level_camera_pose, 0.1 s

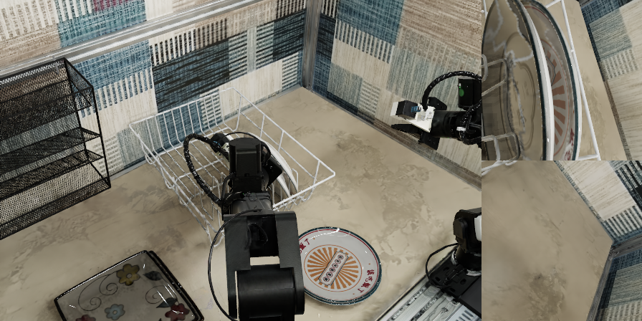R 361 680 909, -65 41 63, 25 -68 69, 22. L 51 717 808, 22 36 91, 61 -78 16, 28. Camera 910, 0 66 75, 100 -1 0
R590670477435541563525432569022 L513679452522536591561422516028

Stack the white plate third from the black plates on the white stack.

R590670477434541563525432569023 L513680452522536591561423516028
